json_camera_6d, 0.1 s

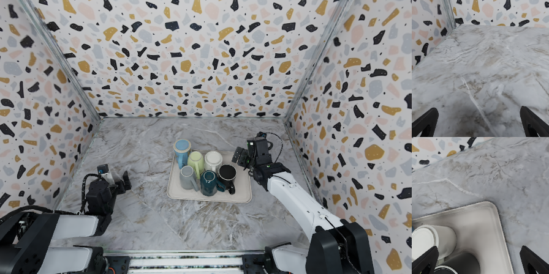R 177 84 773, 0 -10 99, 94 33 3, 95. L -400 170 793, -24 -48 85, 97 -17 18, 95. Camera 792, 2 -64 -77
{"right": {"position": [0.177, 0.084, 0.773], "rotation": [0.331, -0.939, -0.094, 0.944, 0.329, 0.034], "gripper": 0.095}, "left": {"position": [-0.400, 0.170, 0.793], "rotation": [-0.061, -0.863, -0.502, 0.969, -0.172, 0.178], "gripper": 0.095}}

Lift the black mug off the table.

{"right": {"position": [0.158, 0.103, 0.762], "rotation": [0.364, -0.928, 0.081, 0.929, 0.356, -0.097], "gripper": 0.095}, "left": {"position": [-0.400, 0.170, 0.793], "rotation": [-0.061, -0.863, -0.502, 0.969, -0.172, 0.178], "gripper": 0.095}}
